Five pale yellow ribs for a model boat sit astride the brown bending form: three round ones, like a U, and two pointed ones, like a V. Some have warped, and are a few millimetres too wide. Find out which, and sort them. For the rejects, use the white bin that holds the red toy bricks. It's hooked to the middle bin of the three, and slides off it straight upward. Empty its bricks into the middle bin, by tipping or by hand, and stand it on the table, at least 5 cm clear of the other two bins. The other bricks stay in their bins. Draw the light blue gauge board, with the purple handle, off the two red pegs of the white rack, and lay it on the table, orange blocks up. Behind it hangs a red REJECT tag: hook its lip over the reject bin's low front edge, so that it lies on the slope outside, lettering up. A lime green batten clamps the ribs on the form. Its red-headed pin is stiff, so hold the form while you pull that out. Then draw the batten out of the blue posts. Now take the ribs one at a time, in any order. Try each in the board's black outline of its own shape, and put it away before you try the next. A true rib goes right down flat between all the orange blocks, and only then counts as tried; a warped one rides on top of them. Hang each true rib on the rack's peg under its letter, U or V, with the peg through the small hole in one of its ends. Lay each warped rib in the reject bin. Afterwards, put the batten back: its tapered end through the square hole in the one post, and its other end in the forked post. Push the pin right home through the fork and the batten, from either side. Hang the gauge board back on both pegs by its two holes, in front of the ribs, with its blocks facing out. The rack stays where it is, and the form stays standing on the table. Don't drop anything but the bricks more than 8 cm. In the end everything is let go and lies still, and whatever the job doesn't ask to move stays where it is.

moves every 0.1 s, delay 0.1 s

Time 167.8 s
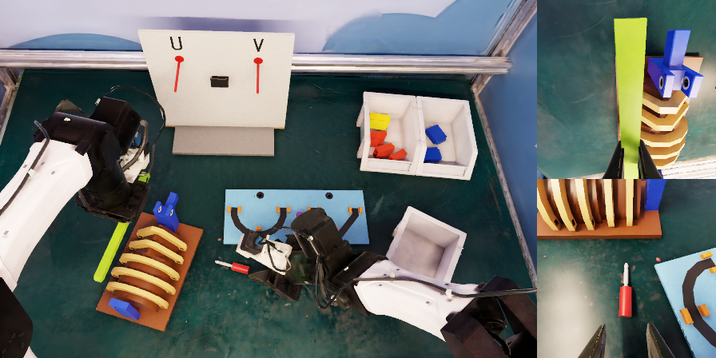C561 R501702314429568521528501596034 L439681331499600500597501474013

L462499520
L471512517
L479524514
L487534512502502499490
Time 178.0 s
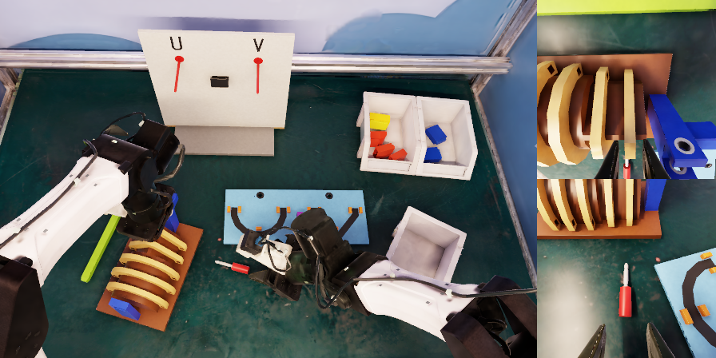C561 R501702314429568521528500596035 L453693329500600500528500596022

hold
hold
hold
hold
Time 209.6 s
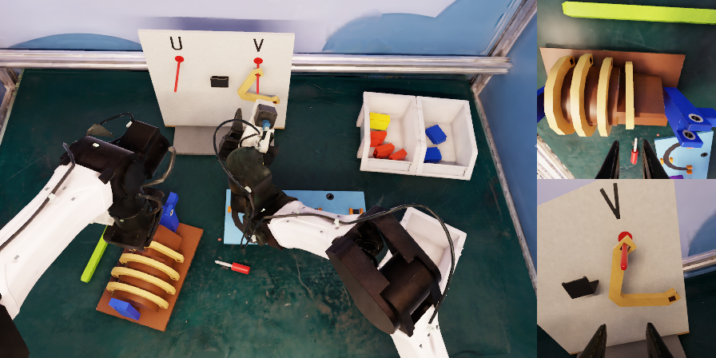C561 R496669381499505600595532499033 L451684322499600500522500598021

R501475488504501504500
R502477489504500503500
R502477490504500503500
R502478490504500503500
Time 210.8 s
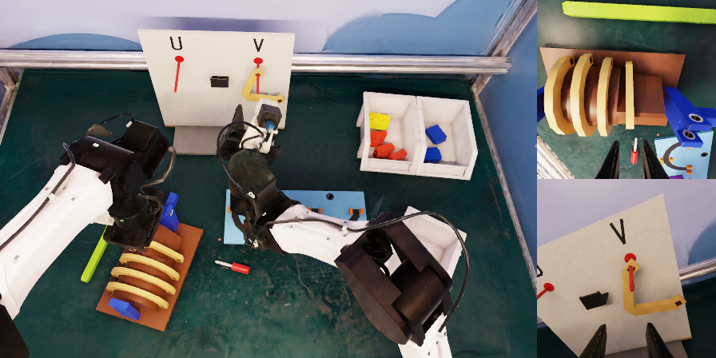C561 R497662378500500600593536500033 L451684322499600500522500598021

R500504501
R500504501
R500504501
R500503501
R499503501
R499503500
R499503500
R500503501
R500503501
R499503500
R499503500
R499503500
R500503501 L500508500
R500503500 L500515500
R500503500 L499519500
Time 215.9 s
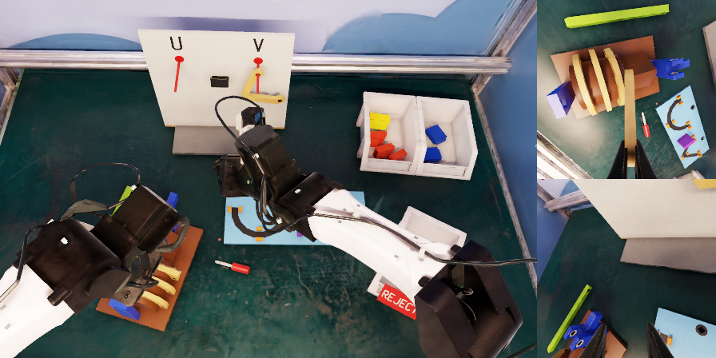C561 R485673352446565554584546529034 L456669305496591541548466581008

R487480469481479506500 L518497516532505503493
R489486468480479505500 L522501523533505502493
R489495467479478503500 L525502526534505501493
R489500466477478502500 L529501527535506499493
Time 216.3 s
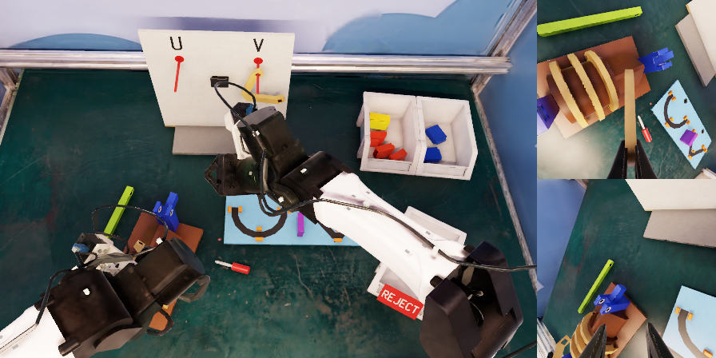C561 R482669346436569535577554534034 L461675305495581558558455568008

R490500465477478502500 L531498527536507498493
R491497464477478502500 L530493526533506497493
R492495463478477503500 L528489524530505497493
R491494462477477503500 L521482521523503496493
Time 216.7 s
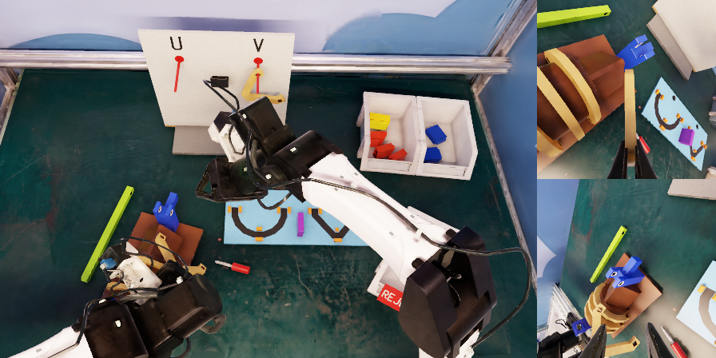C561 R478671337432574503570562536034 L468684309500563578567442547008

R492494460477477503500 L515478516517501495493
R489498459478479503500 L510476513513499495493
R489501459479481503500 L506480509510498497493
R489501462482484502500 L504484507508498498493
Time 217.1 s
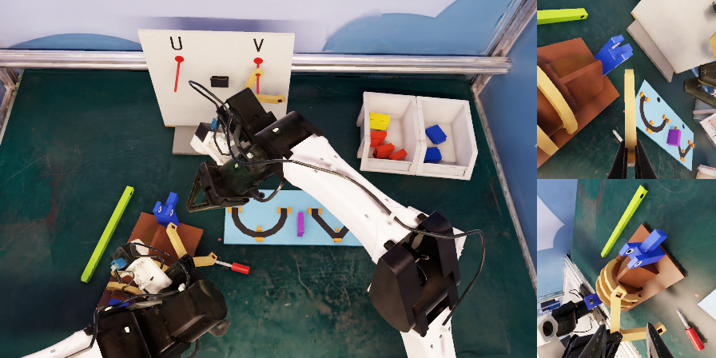C561 R475673331433572481564568536034 L471682312503556583566437540008

R487500468487489503500 L503485506507499498493
R488497474491493503500 L503488505505499498493
R490495480494495504500 L502491503503499499493
R492497484495497503500 L502494502
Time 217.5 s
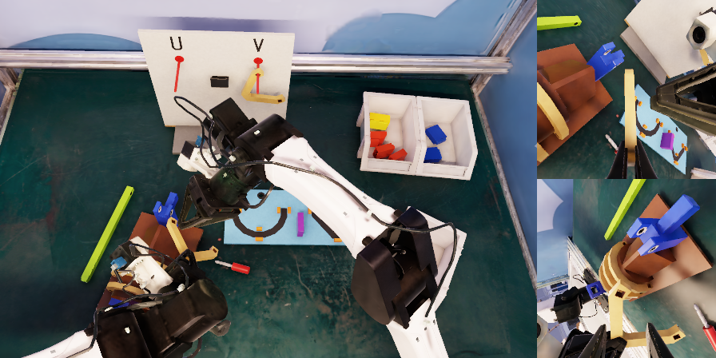C561 R471676325436570468561571535034 L471680313503552585566435538008

R492499487495498503500 L502495501
R492500488495498503500 L502496501
R491499489496498503500 L502497501
R491500488496499503500 L502498500
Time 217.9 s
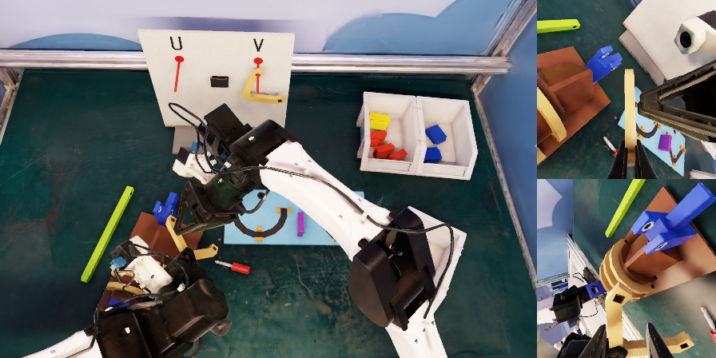C561 R469678323436570467560572535034 L471679313502551586565434537008

R493499489495499503500
R495497491495499503500
R497493493496499502500
R498493493497499502500
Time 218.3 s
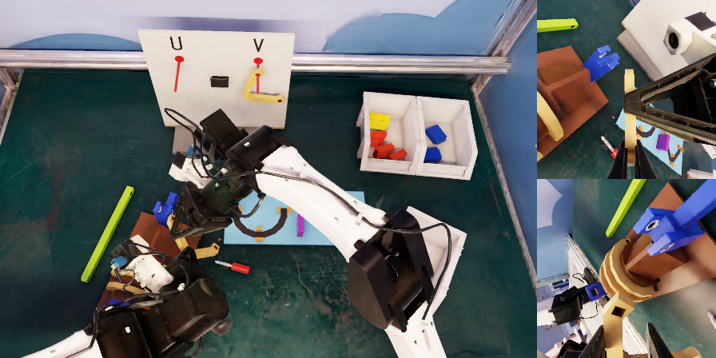C561 R468679322436569466560572535034 L472678314503551586565434537008

R498493493497499502500
R498493493497499502500
R498494494497499502500
R499494494497499502500
R499495496
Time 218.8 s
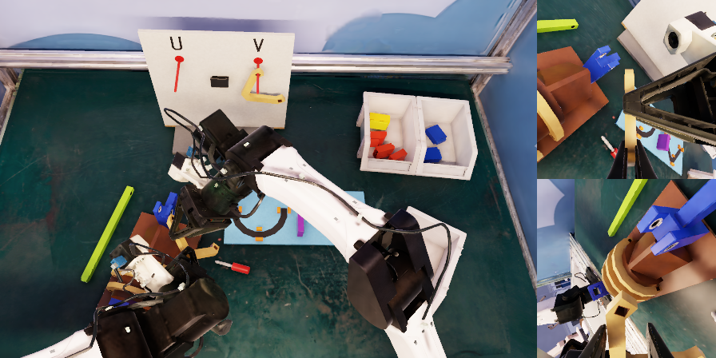C561 R467678321435568465559574533034 L472678314502551586565434537008

R500496497
R501497498
R501498499
R501498500
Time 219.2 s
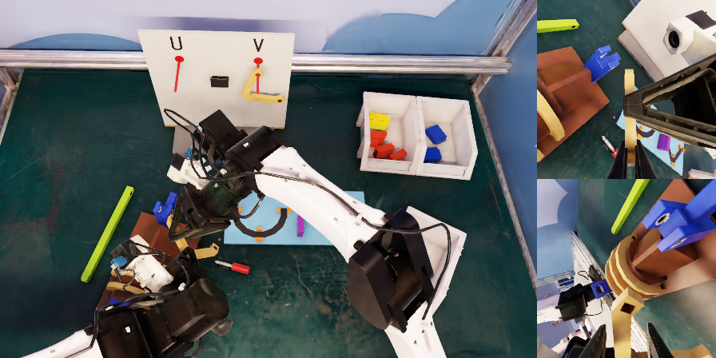C561 R467678320435567463558575532034 L472679314502551586565434537008

R500498500
R500498501
R500498501
R500498501
R500498501
R500498501
R500498501
R500498501
R500498501
R500498501
R500498501
R500498501
R500497502
R501495504500500502500
R501496503
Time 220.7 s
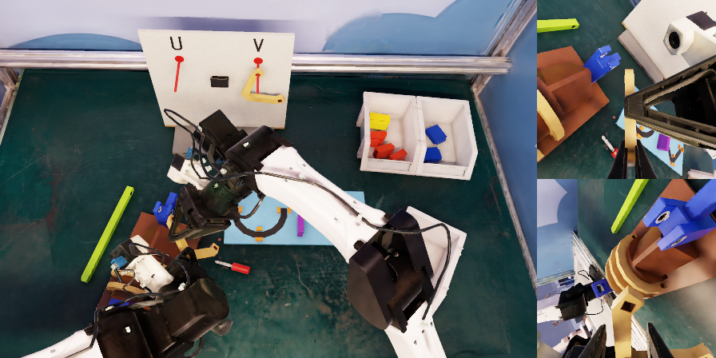C561 R467678320435567463558575532034 L472679314502551586565434537008

R501499501
hold
hold
hold
hold
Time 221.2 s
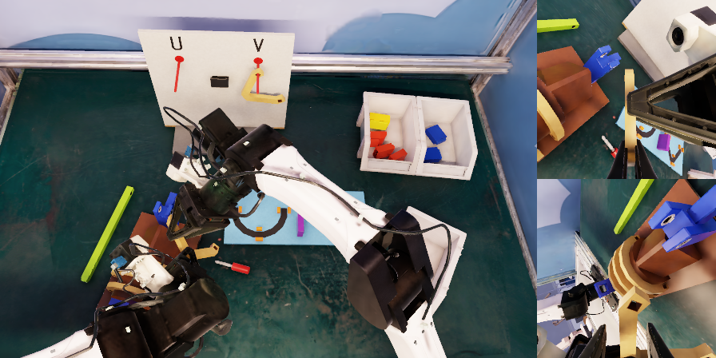C561 R467677320434566463557575533034 L472679314502551586565434537008

R502501501
R502501501
R502501501
R501502501
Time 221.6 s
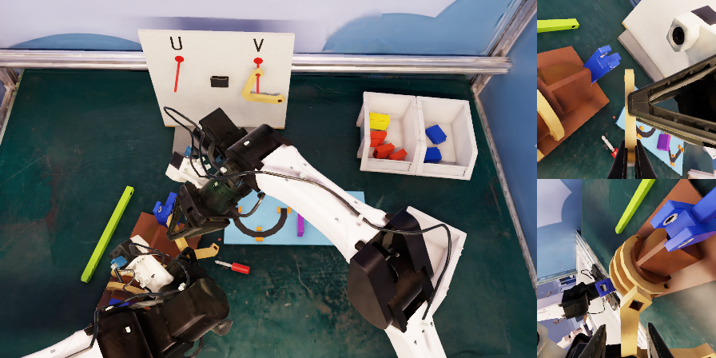C561 R467677320434565463557576533034 L472679314502551586565434537008

hold
hold
hold
R500501500500500500466
R500501500500500500466
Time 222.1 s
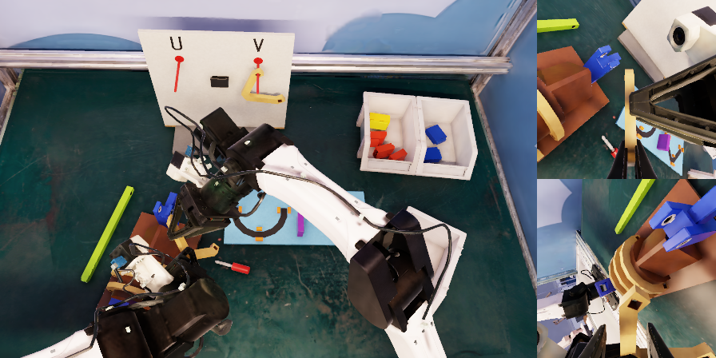C561 R467677320434566463557575533024 L472679314502551586565434537008

R500501500500500500486
R500500499499500500488
R500500499499500500488
R500500499499500500488
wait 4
L500501500500501500514
L500501500500501500514
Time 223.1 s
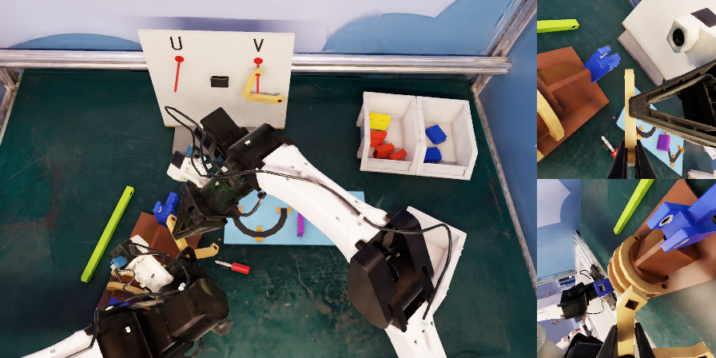C561 R467677320434566463557575533013 L472678314502551586565434537009

L500501500500501500512
hold
R500502501 L498500500
R500502502 L498500500
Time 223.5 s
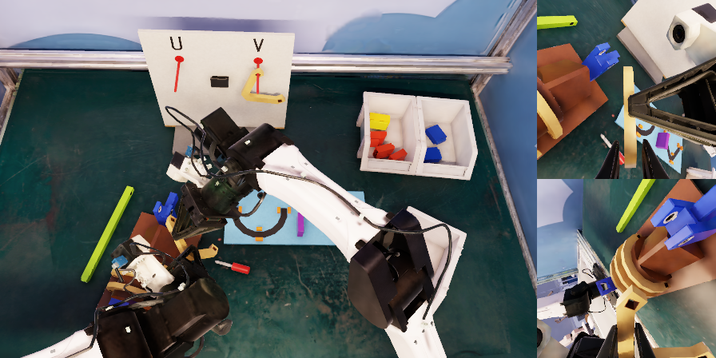C561 R467676320434565462556576532013 L472679313504551586565434537021

R500502502 L496495490499499500500
R500502502 L493489479497498500500
R510503508503500497490 L487492483490494499500
R520503514506500495490 L480493495484490497500
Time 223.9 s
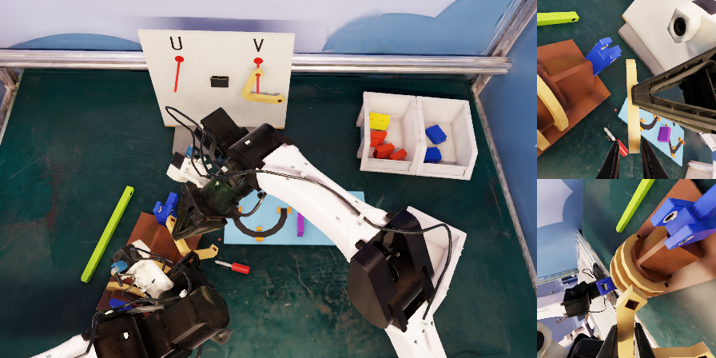C561 R467676320434565462556576532013 L473678310505554584566435537021

R533499515509500492490 L478499503482488497500
R542496514513499490490 L479506501480490498500
R547490509515498488490 L484510497480493498500
R538486503514497491490 L490509496484495499500
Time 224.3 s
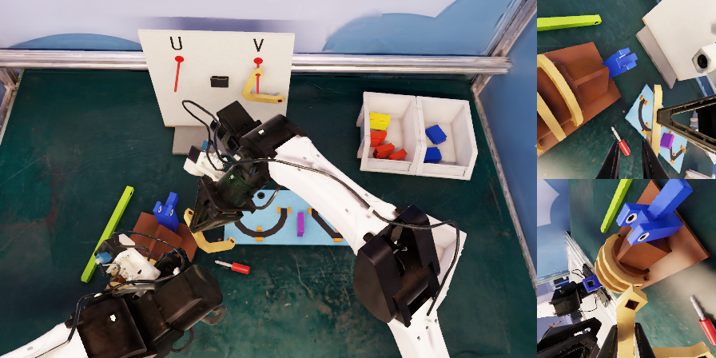C561 R476678325438571465562571534013 L467676311499565576559439553021

R539483501514496490490 L491508497485495498500
R543486501514496489490 L491506497484495498500
R550489502514497487490 L489505500483494497500
R543491501512498489490 L492503498486495497500
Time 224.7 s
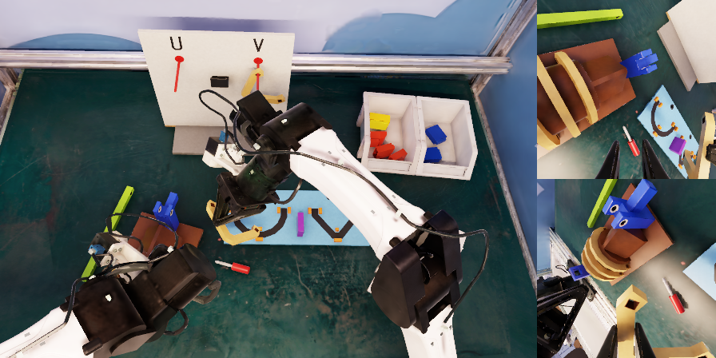C561 R487673326445579472566562543013 L464679311496575566555447564021

R544493503512497488490 L492504497485495497500
R545498504513496486490 L492505497484495497500
R551502505513495484490 L490505499482494497500
R542502504511496487490 L493504497486496498500
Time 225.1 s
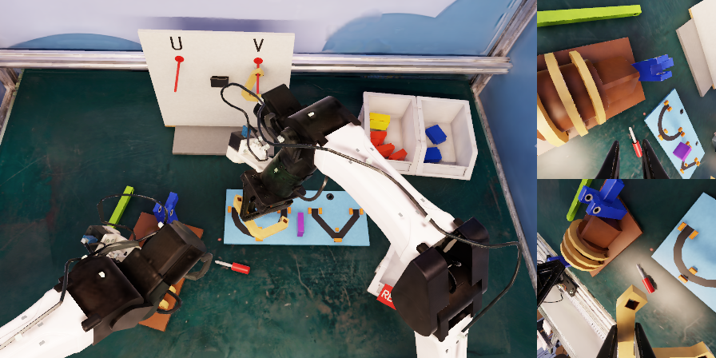C561 R498672328453586480571551549013 L461680313496583555549454574021

R540508506511495487490 L493504495485496498500
R539515507511494486490 L492504495484496498500
R543522510511493484490 L489504498483495498500
R535516511510494487490 L492503497486496498500
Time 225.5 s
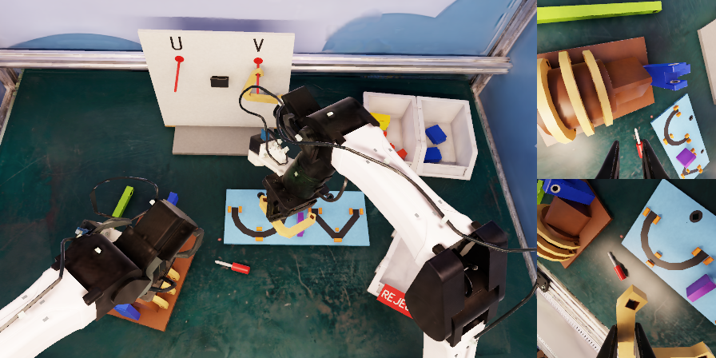C561 R510676329464592484575539554013 L458681313495590544544463582021

R532518514511494487490 L492504495485497498500
R531521514511494487490 L492503494484497498500
R535527515510493485490 L489503496482495498500
R530521514509494488490 L492503495485496498500
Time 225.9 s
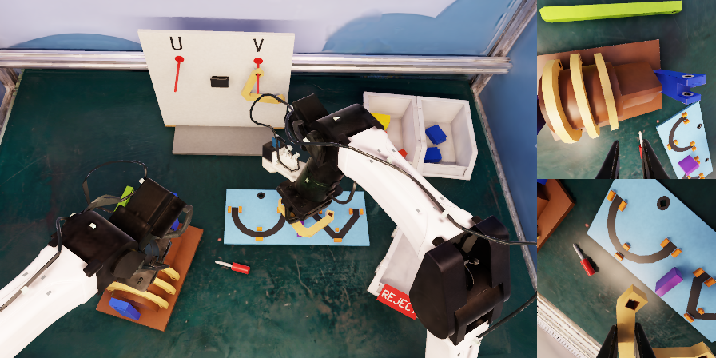C561 R520685332477596487576526560013 L455682315496595530538473589021

R530521516510494488490 L492503493484497498500
R531526516510494487490 L491503492483496498500
R533530515509493485490 L490503494482495498500
R529523514508494487490 L492502493484496498500
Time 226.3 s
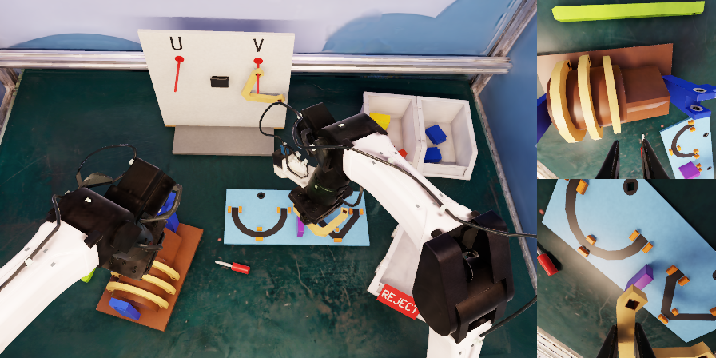C561 R526692335485599492575517564013 L453683316498598520534482592021

R525521514508495488490 L493502491485497498500
R522521512506496489490 L493501490486497498500
R520523509505496490490 L493501492486497499500
R518521508504497491490 L494501492487497499500
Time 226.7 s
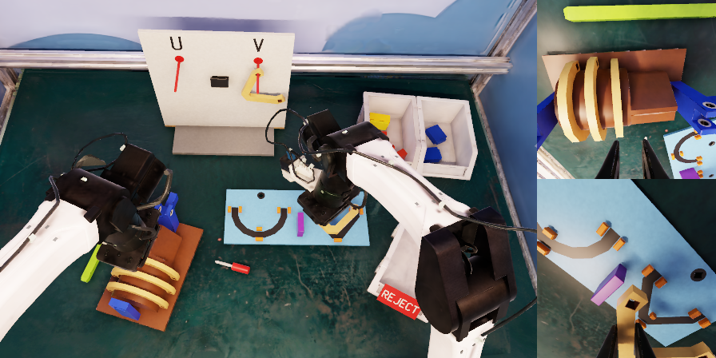C561 R532697338493600497574507567013 L450684317500600510530491595021

R515521506503497492490 L496500491490498500500
R511519504502498493490 L497499490492499500500
R509519503501498494490 L498498490494499500500
R509519501500499495490 L498498491495499500500
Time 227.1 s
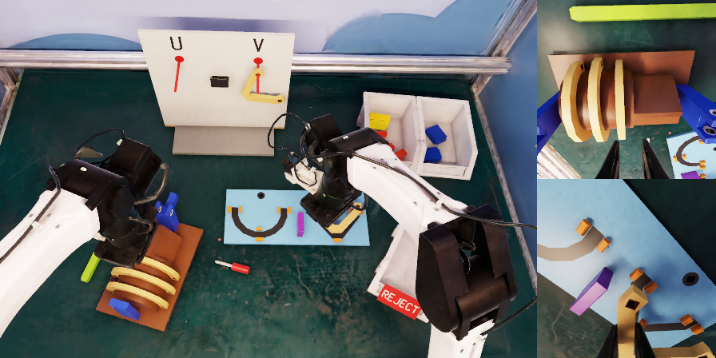C561 R534701340496600500573503568013 L450685316500600505529496596021

R509519501500499495490 L498498492495498501500
R509519500500499495490 L498498494496498501500
R508516500500499495490 L498499495497499501500
R508513500500499495490 L499501496
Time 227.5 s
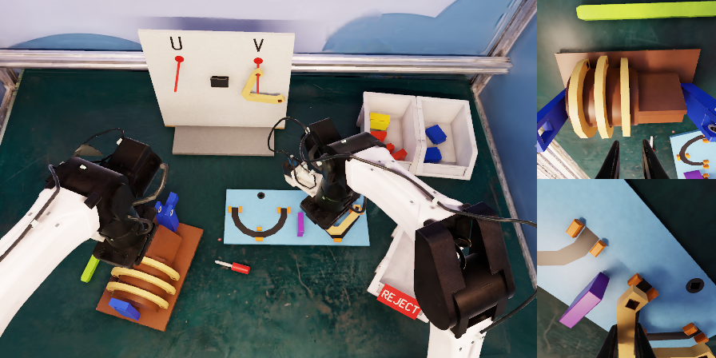C561 R534704340496600500573503569013 L450684315500600502529498596021

R508510500499499495490 L499501498
R508509499499499495490
R508509499499499495490
R507507499499499496490
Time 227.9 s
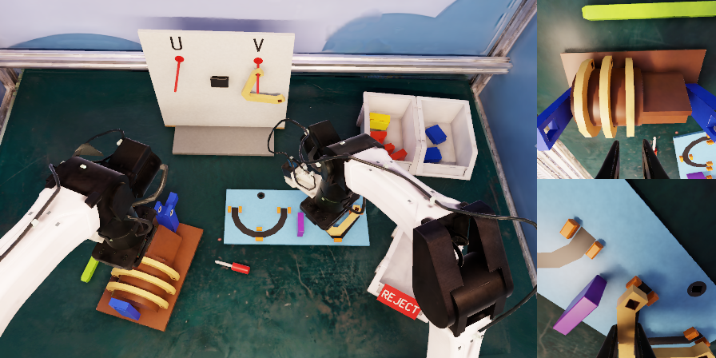C561 R535705340497600500572502569013 L449684314500600500529500596021

R506505499500500497490
R504503499
R502501499
hold
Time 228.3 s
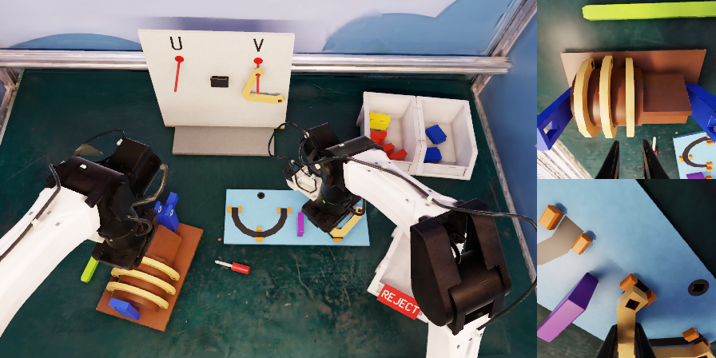C561 R536707340500600500572500569013 L449684314500600500529500596021

hold
R498500499
R497501498
R497503498
R497505498
R497507499
R500500500
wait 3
R500494500 L500510500
R500488500 L500521500
R503473499500498500490 L499529499
R505459500500496501490 L499532499
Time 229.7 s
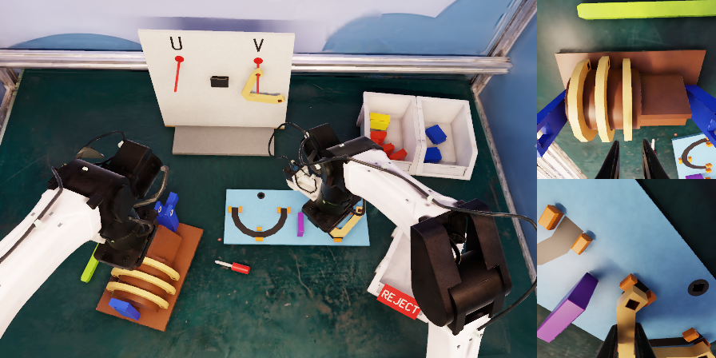C561 R537707339500600500572500569013 L449687315500600500529500596021

R504457501501496501490 L500523501
R513455499501489503490 L501513502
R521454495500482504490 L501506502
R528452493499476505490 L500503500
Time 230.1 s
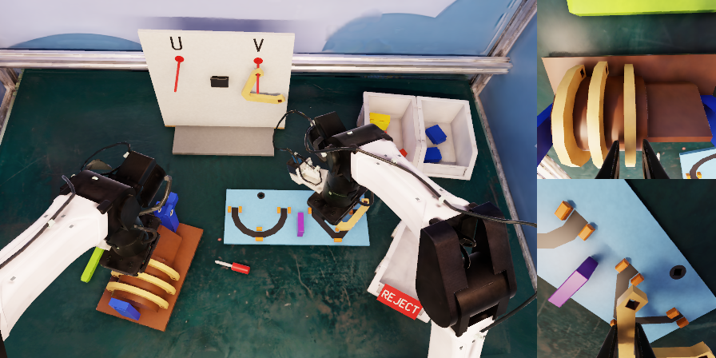C561 R540699340501600499568501573013 L449693315500600500529500596021

R528450493499473507490 L499503497
R526453488498470508490 L499503496
R525457482498469508490 L499503496
R526463473497469508490 L499503496
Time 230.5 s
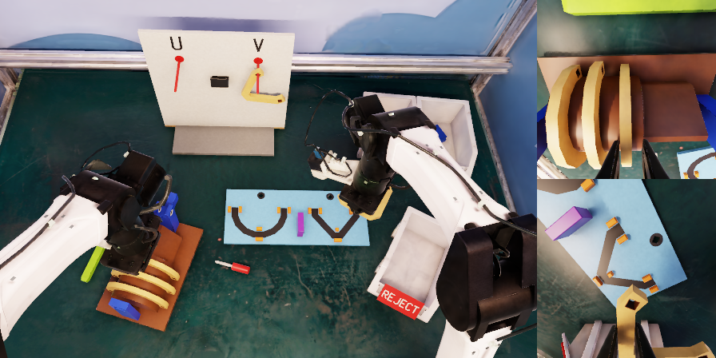C561 R551689340498600496551504586013 L450693315500600501529499596021

R526468467497470508490 L499502497
R518474470498476507490
R517482464497477506490
R517487462497477506490
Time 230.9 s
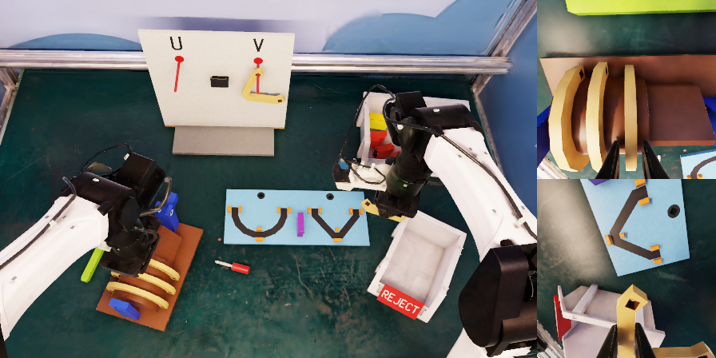C561 R562682333495600493526508596013 L449694315500600500529500596021

R519489461497479506490
R521487461498479507490
R521487461498478507490
R519488461497479507490
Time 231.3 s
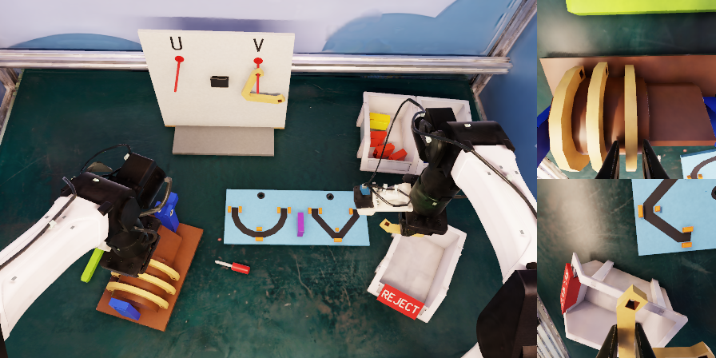C561 R570681324494599490511511599013 L449694314500600500529500596021

R517494463497479506490
R515499465497480506490
R507511473497485505490
R501519484499490504490
